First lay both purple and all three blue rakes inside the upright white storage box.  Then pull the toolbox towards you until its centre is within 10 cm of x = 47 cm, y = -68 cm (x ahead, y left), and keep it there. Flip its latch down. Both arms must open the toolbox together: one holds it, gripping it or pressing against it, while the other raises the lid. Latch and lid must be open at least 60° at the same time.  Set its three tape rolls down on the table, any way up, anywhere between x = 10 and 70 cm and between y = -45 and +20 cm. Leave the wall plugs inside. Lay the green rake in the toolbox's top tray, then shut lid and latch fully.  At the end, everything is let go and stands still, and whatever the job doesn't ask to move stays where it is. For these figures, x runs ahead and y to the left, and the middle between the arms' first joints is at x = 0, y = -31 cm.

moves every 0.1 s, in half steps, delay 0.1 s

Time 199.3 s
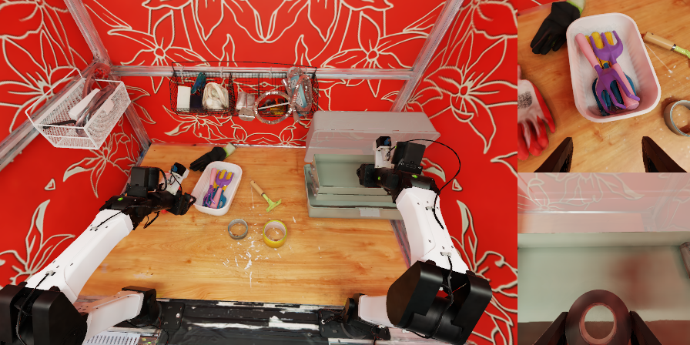C549 R590641379502566575600501497051 L438659366532572562589499455060

R500472498507500497490
R500482500
R500494502
R500504500
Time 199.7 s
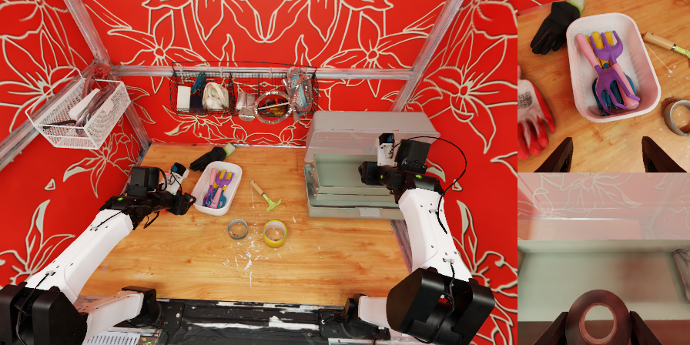C549 R590637378502563578600500497051 L438659366532572562589499455060

R500506500
R500506500
R500506500
R502506500
R502506500
R502506500
R502506500
R502504500
R479504483
R456502466
R438500447
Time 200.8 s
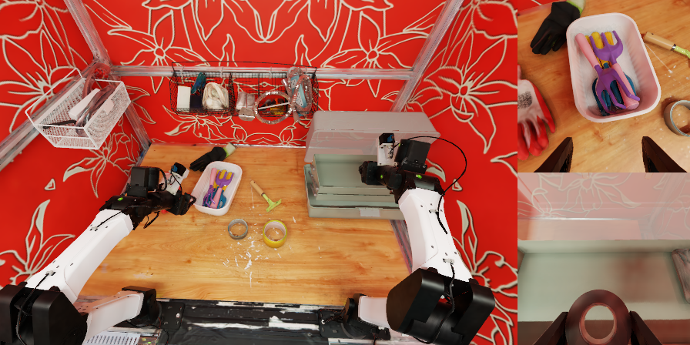C549 R589637378503563577600499497051 L438659366532572562589499455060

R430494439
R434496438
R438506439497506503490
R442516440495506503490
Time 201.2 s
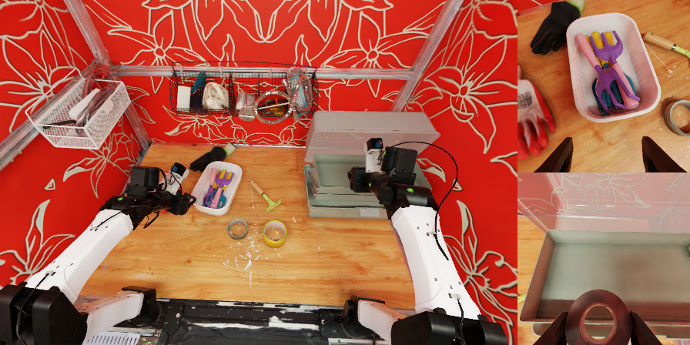C549 R576634369501561579600498500051 L438659366532572562589499455060

R444522440495508503490
R445530443496510501490
R447538445496510501490
R456550451496512501490
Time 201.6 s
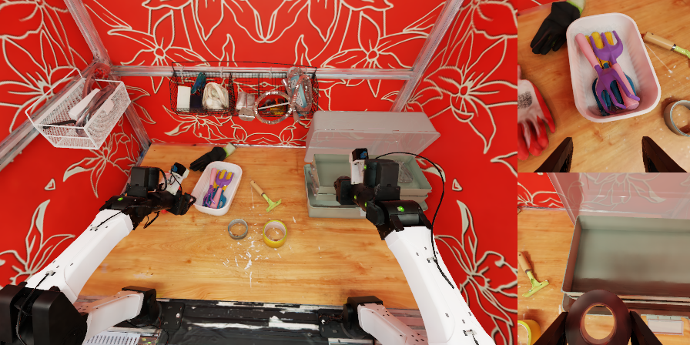C549 R565635361499561579600499502051 L438659366532572562589499455060

R463558455496514501490
R466562458498514502490
R466558460500514500490
R467554464504514501490
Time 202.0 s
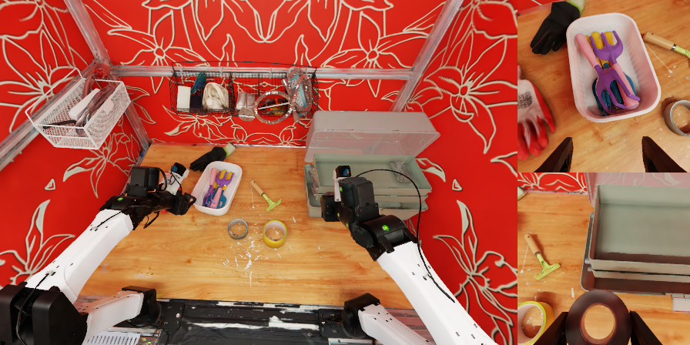C549 R554645352498565576600499503051 L438659366532572562589499455060

R467550466506514501490
R468550468508516502490
R468550468507516504490
R468548468507516504490
